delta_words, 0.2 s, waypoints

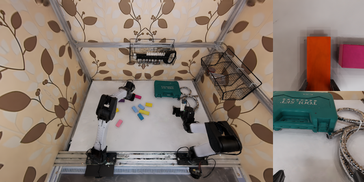R 353 819 491, 4 44 90, 100 -2 -4, 93. L -63 873 627, 14 91 39, 94 0 -35, 28. Camera 889, -1 77 63, 100 1 0

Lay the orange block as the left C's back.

L left 1 up 23 near 1 tipaway 0 close 28
